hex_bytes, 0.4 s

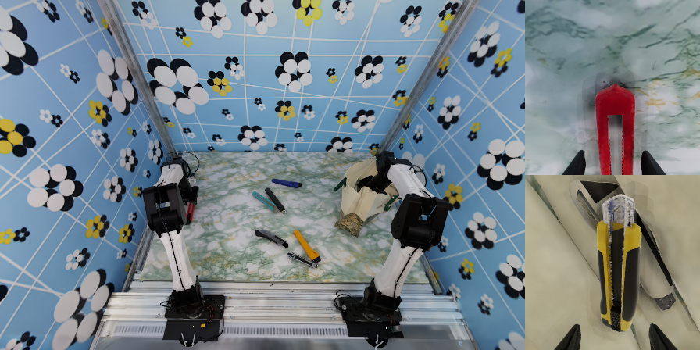R 446 789 529, -9 98 16, 44 18 -88, 50. L -335 861 539, 1 100 -2, 100 -1 -1, 41. Camera 885, 0 77 64, 100 0 0

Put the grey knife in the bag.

88C7A464777292A9CD7408157FC637805807800894
